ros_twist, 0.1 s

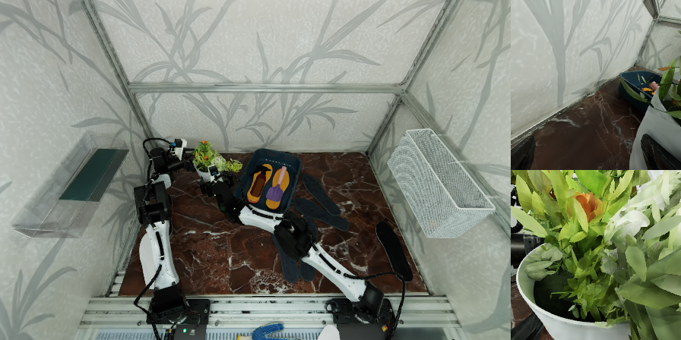R 504 238 113, 91 39 -10, 40 -92 2, 94. L 632 324 108, 58 -81 -8, -79 -58 22, 93. Camera -115 52 889, 64 0 -77, 0 -100 0

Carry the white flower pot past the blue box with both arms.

right_twist: {linear: {x: 0.006, y: -0.037, z: 0.117}, angular: {x: 0.03, y: -0.06, z: 0.07}}
right_gripper: {position: 0.094}
left_twist: {linear: {x: -0.009, y: -0.054, z: 0.149}, angular: {x: 0.03, y: -0.04, z: -0.01}}
left_gripper: {position: 0.093}
